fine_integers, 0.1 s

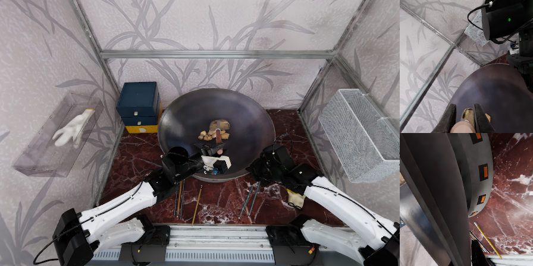R 226 -128 163, 43 46 -78, -70 -37 -61, 6. L 228 -3 336, 54 -84 -2, -53 -32 -79, 19. Camera -117 70 881, 60 1 -80, 1 -100 -1
22604,-12802,16322,-21603,12018,-2151,572,22848,-275,33572,12765,-17935,21451,1897

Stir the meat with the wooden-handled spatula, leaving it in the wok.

22604,-12802,16320,-21604,12018,-2152,0,23011,-287,33308,13098,-18020,21141,0
